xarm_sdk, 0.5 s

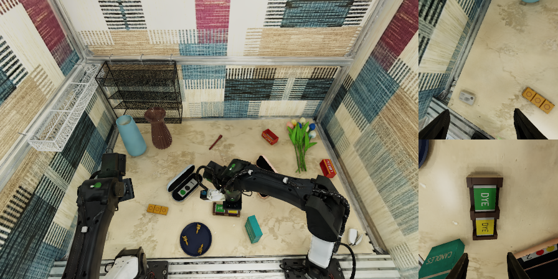R 216 -33 92, 7 -7 -99, 99 -9 8, 44. L 206 383 207, 35 42 -84, 40 -87 -27, 71. Camera -108 54 875, 63 0 -77, -1 -100 -1
right.set_servo_cartesian([215.6, -32.8, 91.6, 175.3, 3.9, 84.7])
right.set_gripper_position(408)
left.set_servo_cartesian([206.2, 383.0, 207.3, -161.9, -28.3, 15.9])
left.set_gripper_position(656)

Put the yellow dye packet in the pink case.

right.set_servo_cartesian([214.9, -34.7, 76.6, 176.6, 6.3, 84.5])
right.set_gripper_position(401)
left.set_gripper_position(660)
